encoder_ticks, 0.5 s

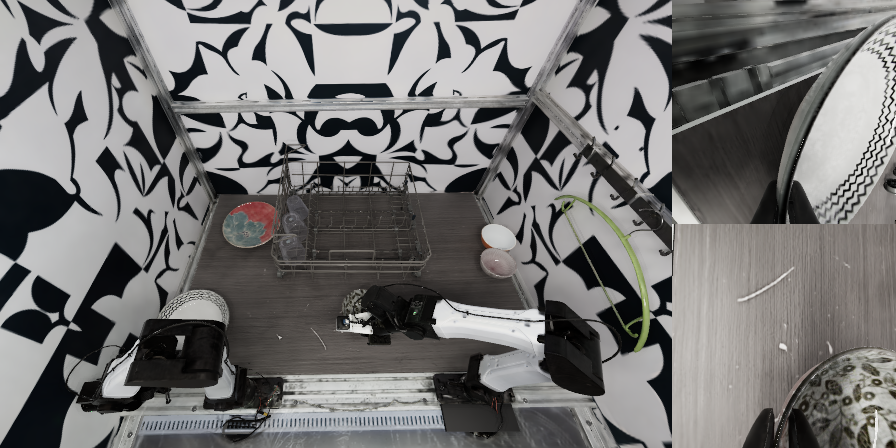R joints 63 79 45 -26 -3 -31, 143 -9 89, 19 47 -86, 97 2 22, 8. L joints 96 81 35 -44 38 17, 89 499 44, 61 2 -79, 77 -21 60, 4. Camera -129 63 888, 63 -1 -78, -2 -100 0
2769,2946,2564,1749,2018,1698,8,3144,2966,2446,1544,2476,2242,4

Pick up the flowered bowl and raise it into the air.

2768,2925,2586,1758,2022,1701,0,3143,2981,2433,1491,2471,2246,0
